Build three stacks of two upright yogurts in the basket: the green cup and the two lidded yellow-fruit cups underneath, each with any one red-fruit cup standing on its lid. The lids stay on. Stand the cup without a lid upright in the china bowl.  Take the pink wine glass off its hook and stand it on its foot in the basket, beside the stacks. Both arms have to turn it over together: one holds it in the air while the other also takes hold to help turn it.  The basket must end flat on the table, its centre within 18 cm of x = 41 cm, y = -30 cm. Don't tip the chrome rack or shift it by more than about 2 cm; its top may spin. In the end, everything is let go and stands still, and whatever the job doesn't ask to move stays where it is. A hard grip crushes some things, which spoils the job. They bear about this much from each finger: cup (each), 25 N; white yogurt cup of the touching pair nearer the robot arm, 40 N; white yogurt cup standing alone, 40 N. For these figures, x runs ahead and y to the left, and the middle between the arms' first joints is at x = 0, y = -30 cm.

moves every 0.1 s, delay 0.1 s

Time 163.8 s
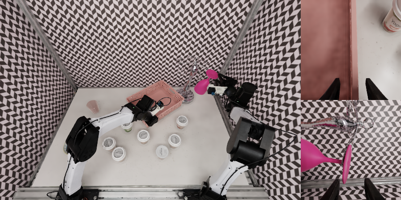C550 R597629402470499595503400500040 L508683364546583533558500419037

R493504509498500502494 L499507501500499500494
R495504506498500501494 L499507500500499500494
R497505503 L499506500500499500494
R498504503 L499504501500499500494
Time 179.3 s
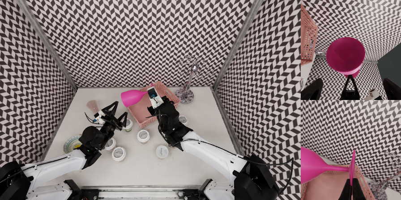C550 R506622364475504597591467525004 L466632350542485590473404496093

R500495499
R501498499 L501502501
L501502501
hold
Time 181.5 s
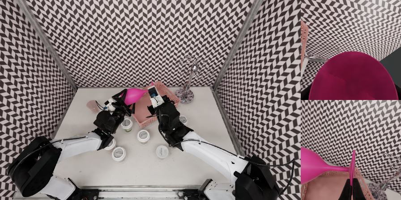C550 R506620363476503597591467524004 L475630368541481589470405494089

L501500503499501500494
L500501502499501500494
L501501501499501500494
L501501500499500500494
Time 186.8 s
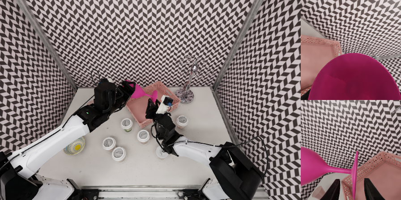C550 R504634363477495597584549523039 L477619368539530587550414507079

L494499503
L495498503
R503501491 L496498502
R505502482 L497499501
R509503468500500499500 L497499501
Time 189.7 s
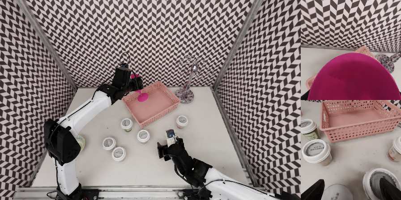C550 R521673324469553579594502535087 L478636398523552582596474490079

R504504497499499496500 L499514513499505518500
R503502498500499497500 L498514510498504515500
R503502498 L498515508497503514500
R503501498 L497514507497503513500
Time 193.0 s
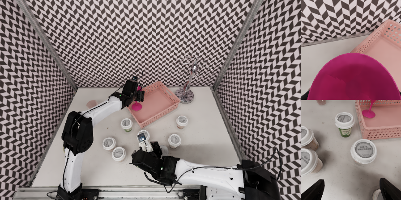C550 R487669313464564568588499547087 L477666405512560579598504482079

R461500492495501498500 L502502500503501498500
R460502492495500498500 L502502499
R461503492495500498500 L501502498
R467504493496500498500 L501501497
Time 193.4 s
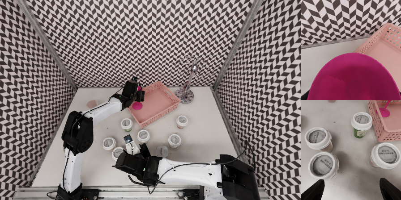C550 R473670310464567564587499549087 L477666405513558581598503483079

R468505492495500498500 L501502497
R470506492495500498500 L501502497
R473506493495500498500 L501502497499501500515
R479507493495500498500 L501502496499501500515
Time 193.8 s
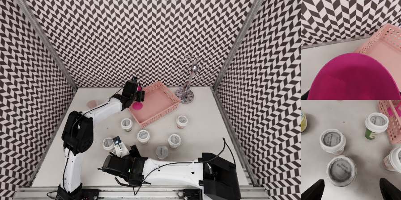C550 R463670308464569562586500551087 L477667405513558581598503483084

R488506495496500498500 L500493491499501500509
R494505497497500498500 L499484487
R497504498497500499500 L499469479
R497504498 L498454474
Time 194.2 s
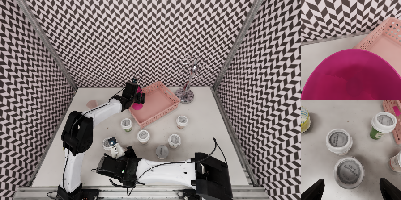C550 R461671307464570562586499551087 L475668403511561579598504482093

R496504498 L494447471503500498500
R496504499 L491449469502500498500
R497503499 L491467476
R498502499 L479483481
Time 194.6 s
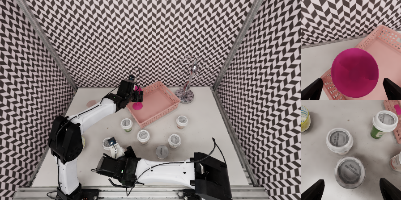C550 R460671307464571560586500551087 L473653395514557581598503481093

L469495483
L462499482
L457490486
L459482488504500497500
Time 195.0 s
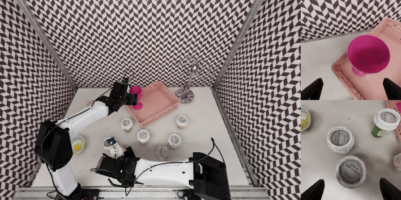C550 R460672307465572560586500551087 L461656388510562578599504483093

L463480488505501497500
L465482489505502497500
L466484490504503497500
L465486490504503497500
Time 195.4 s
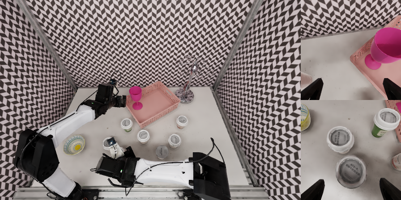C550 R460672307465572560586500551087 L447654384509561579599504486093

L465486489504503498500
L466486488504503498500
L467485488504503498500
L466486488504504498500
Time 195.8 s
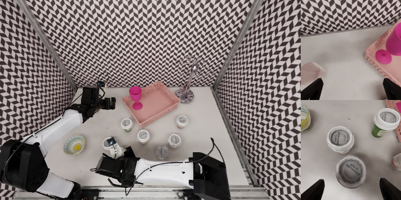C550 R460672307465572560586500551087 L432653379509561579599503487093

L466487488504504498500
L466488488503504498500
L467489488503505499500
L470490488503505499500
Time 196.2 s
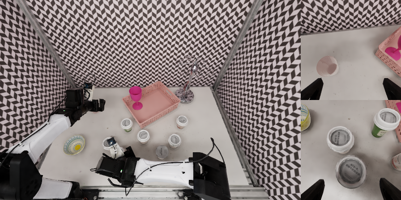C550 R460672307465572560586500551087 L418652376508560580599502488093

L475493488502505499500
L487494490501505499500
L492495492501506499500
L493495492500505499500
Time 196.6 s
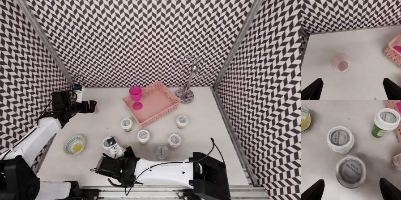C550 R460672307465572560586500551087 L409651373509559581599502487093

L491495492500504498500
L492495493500503498500
L496494494501504499500
L499494495501504499500
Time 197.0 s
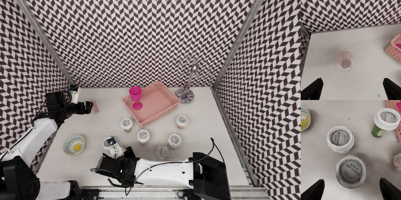C550 R460672307465572560586500551087 L405651372510559580599501487093

L499494495501503499500
L498495495501503499500
L497495494
L497495494
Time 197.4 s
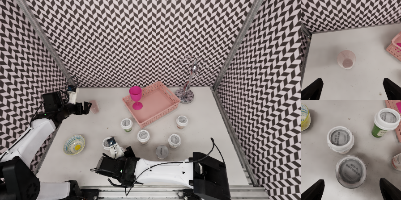C550 R460672307465572560586500551087 L402651371510559580599502486093

L500495496
L503495497
L504495497
L504495497
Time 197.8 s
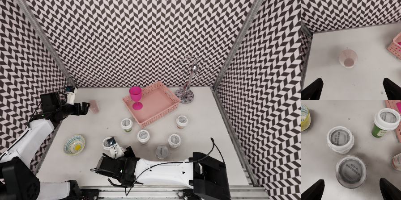C550 R460672307465572560586500551087 L402651370511559580599502485093

L504495498
L503495498
L503495498
L502496499
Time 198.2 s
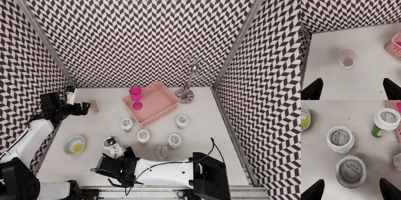C550 R460672307465572560586500551087 L402650370512559580599501484093

L501497500
hold
hold
hold
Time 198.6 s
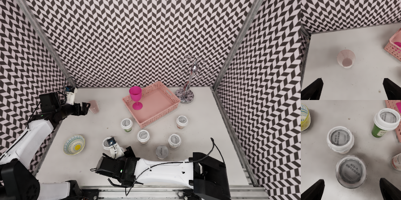C550 R460672307465572560586500551087 L403650369513559580599500484093

R499507502
R497514504
R496522506
R496526507
R498525507
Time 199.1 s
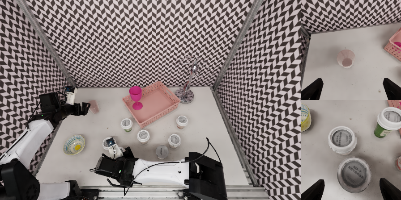C550 R458675308464571560586501551087 L403650369513558580599500484093

R499522507
R499519506
R500517505
R501516504
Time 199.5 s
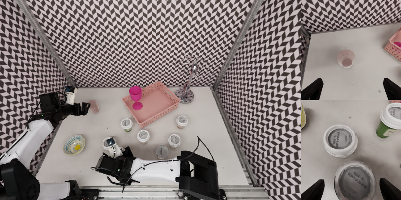C550 R456679310464571561587501550087 L403650370513558580599500484093

R502514501499498498500
R502515501499497498500
R502516501498498498500
R502517502498498498500
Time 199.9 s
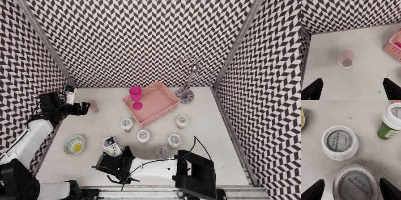C550 R455681312463570561586501550087 L403649370513558580599501484093

R503515501498498498500
R503512499498498498500
R504510498498498498500
R504509498498498498495
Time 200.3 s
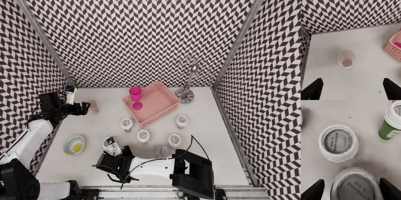C550 R455682313464570561586501550087 L403649370513558580599501484093

R504509498498498498495
R504510498498499498494
R504509498499499498494
R503507498499499498494
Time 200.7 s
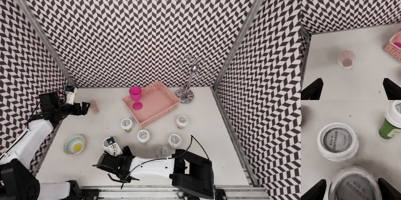C550 R456684312464571560586500551079 L403649370513558580599501484093

R502503499499499499494
R500500499500500500494
R500500499500500500494
R500500499500500500494
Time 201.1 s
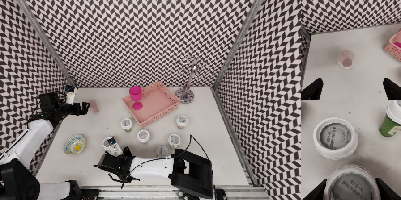C550 R456685312464572560586500552071 L403649370513558580599501484093

R500500499500500500494
R500500499500500500495
R500500499500500500495
R501500500500500500507
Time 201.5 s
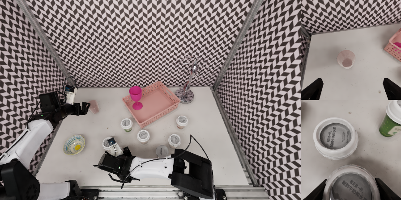C550 R456685312464572560586500552070 L403649370513558580599501484093

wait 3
R501491500
R501482500
R505469506
R508456512500501500500
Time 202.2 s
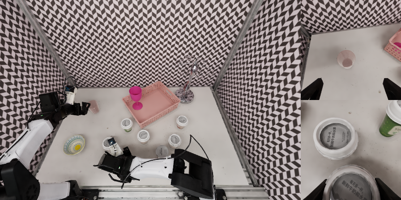C550 R457685312465573559586499552070 L403649370513558580599500484093

R508452514
R508444522502502504500
R510444526502502505500
R513445530502502504500
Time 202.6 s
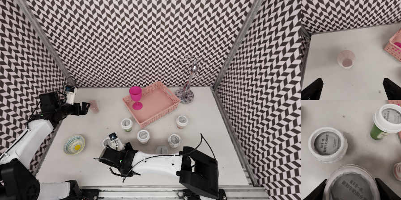C550 R461677317468575558587498550070 L403649370513558580599501484093

R515446533503502504500 L505502499499501500500
R515447533503501504500 L511503497498503501500
R515447531503501504500 L516505496497504502500
R516449533503501504500 L525509493495507502500
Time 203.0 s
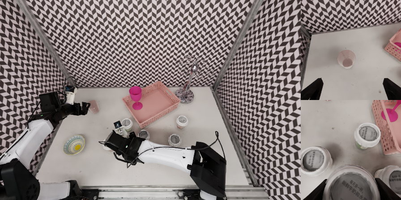C550 R467668328471575560588497547070 L403650370513559580599501483093

R517450534503501505500 L532512491493509503500
R518452535503500505500 L536514489491509503500
R519456536504500505500 L538516487490510504495
R518458536504500505500 L540517486490510505495
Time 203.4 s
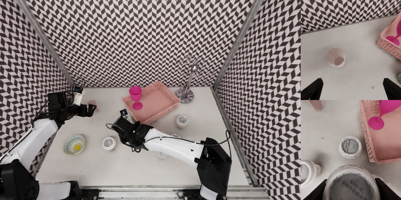C550 R474662340473575560590498543070 L414652368519564574596502473091

R518460536504500505500 L540520485489510505500
R518462537505500505500 L540521484488511505500
R518466539505499505500 L539521484488510505500
R517471539505499504500 L538520484489510505500
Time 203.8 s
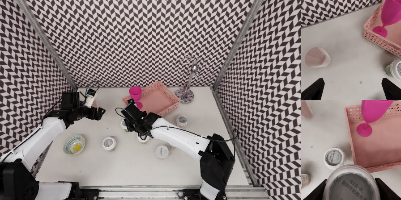C550 R482658351475575561591498541070 L428657365525572565592504461089

R516474540505499504500 L539520484489510505500
R515477541504499504500 L538520484489510505500
R514482542504499503500 L538520484488510505500
R515484543504499503500 L537519483489510505500
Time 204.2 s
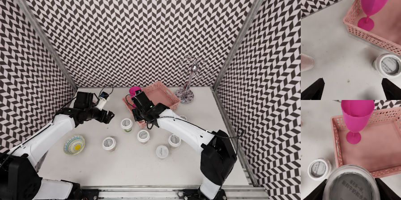C550 R490655364475575562592499538070 L441662361529578555586504450089

R515484542504499503500 L535518483489509505500
R515481543505499503500 L533518483489508505500
R514481543505499503500 L528516485490507505500
R515483543505499503500 L524515485490506504500
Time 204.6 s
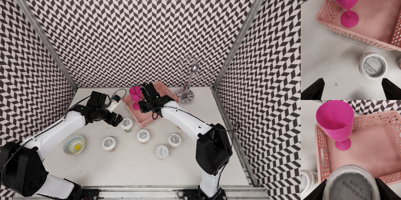C550 R498656377477575562593499536070 L453667359531584545580503440089

R516485542504499503500 L520514485491505503500
R517487542504500502500 L516512487492503503500
R517488542504500502500 L513510488493503502500
R517488541504500502500 L510509489494502502500
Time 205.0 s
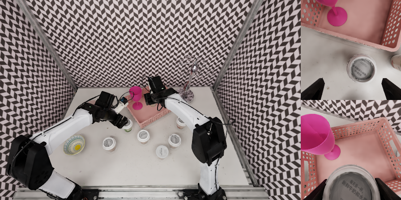C550 R505657390479574563594499533070 L459669357531587539576502435089

R517489541504499502500 L506507490495501502500
R517490539504499502500 L504506491495500501500
R515490535504499502500 L502505492496500501500
R509488524504499502500 L501505493496499501500
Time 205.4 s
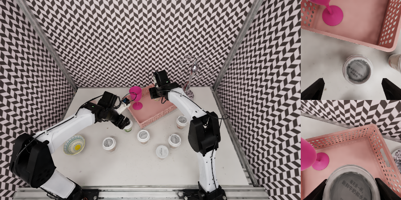C550 R512659402480574564595499531070 L460670356531587538576502434089

R505487520504499502500 L501505492496500501500
R503486518504498502500 L501505493496500501500
R503485520504499502500 L501504494497500501500
R505487518504499502500 L501503496
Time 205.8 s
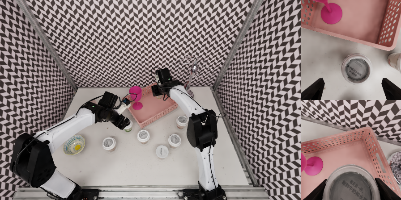C550 R514660407480574564595499531070 L460671355530589536576501435089

R506488516504500501500 L500501497
R503487511504499501500
R501486512504499502500
R501485512504499502500
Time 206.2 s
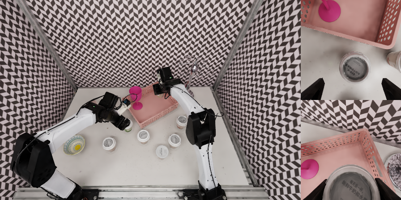C550 R516661409480575564595499530070 L461671354530589535576500435089

R502485514504499502500
R504486513504500502500
R502486511504499502500
R501486508504499502500
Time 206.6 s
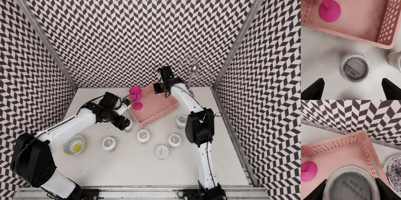C550 R518661411481575564595499530070 L461671354530589535576500435089

R499485507504499502500
R498484506505499502500
R498484507505499502500
R498484507505499502500
R498484507505499502500
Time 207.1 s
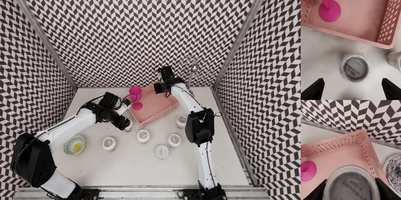C550 R518660412480574564595500531070 L461671354530589535576500435089

R499487505504500501500
R500493504
R500497502
R500498502
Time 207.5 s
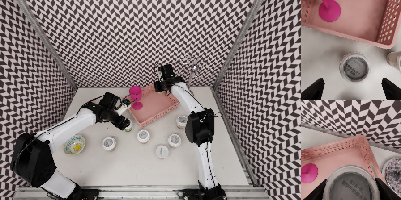C550 R517658413479572566595500531070 L461671354530589535576500435089

hold
hold
hold
hold
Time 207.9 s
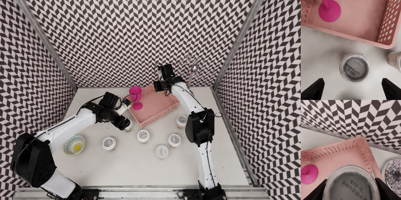C550 R517657413479572566595500531070 L461671354530589535576500435089

hold
R501510499 L503507500
R501519499 L505514500
R502535497 L508522501500501500500
R503540496 L510526503
R502528498 L509524505
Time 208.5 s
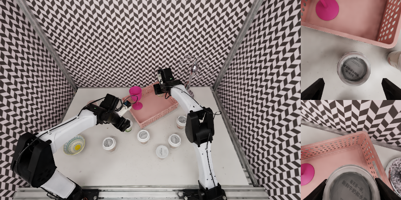C550 R518670412480575563595500531070 L462675354530589535575501434089

R501515501504500501500 L508524506
R500508504505500502500 L507521507
R500510502504500501500 L507519507
R501511500 L506518506
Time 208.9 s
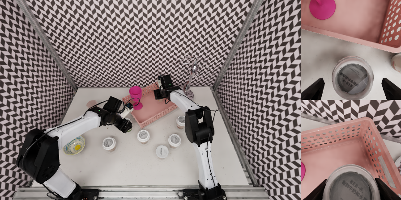C550 R518677413479573565595500531070 L463680355530589535575501434089

R501512499 L505516505
R501511499 L504514504
R501511498 L504514503
R501513498 L503512501
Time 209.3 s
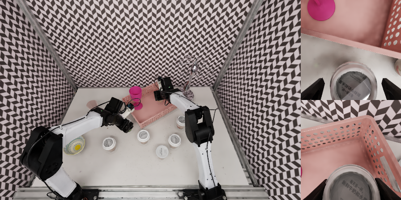C550 R518679413479571567595500531070 L464682356530588536575501434089

R501516496 L503511500
R501518496 L502510500
R502518496 L501510499
R502517496 L501510499498500500495
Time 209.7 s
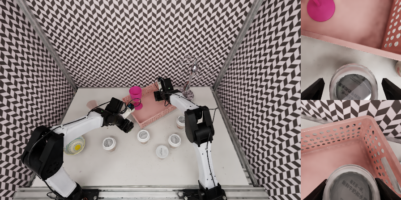C550 R518680414479570568595500531070 L465683357530588536575501434089

R501515495 L501510499498500500495
R502514495 L501508499498500500494
R502514495497500499500 L501504499499500500494
R502514494497500499500 L501501500500500500494
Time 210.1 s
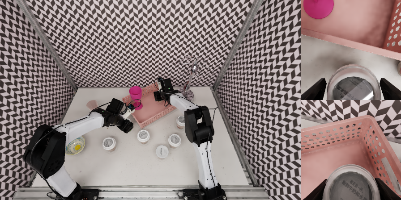C550 R518680414478570568595499531070 L465685357530589535575501434080

R502513495497500499500 L501500500500500499494
R501508497 L501500500500500500494
R500503499 L500500499500500500494
L500500499500500500494
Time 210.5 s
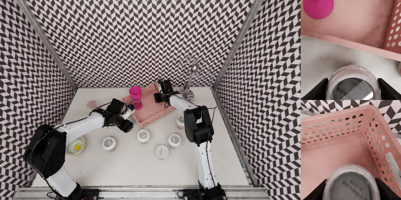C550 R518684412479572566595499531070 L465685357530589535575501434073

L500500499500500500494
L500500499500500500495
L500500499500501500495
L500500499500501500507
